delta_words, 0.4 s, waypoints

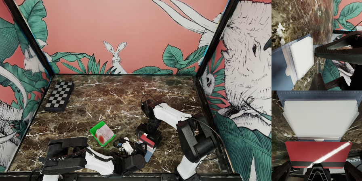R 62 810 308, -24 91 -34, 83 1 -56, 93. L 56 815 296, 51 39 77, 22 -92 32, 0. Camera 881, 1 77 63, 100 -1 0

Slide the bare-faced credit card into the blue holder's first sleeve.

R right 1 tipaway 0 close 11 L tipaway 0 close 1
